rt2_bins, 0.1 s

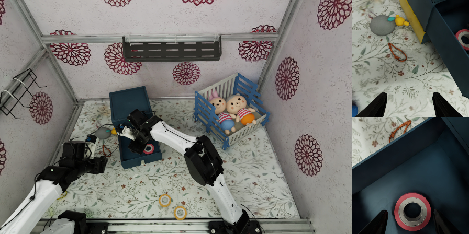R 347 117 104, 16 46 -87, 95 -32 1, 63. L 255 265 133, 63 -9 -77, -16 -99 -1, 64. Camera -139 -80 884, 64 0 -76, -1 -100 -1

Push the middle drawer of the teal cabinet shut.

0 127 125 143 128 128 128 85 128 128 128 128 128 128 84
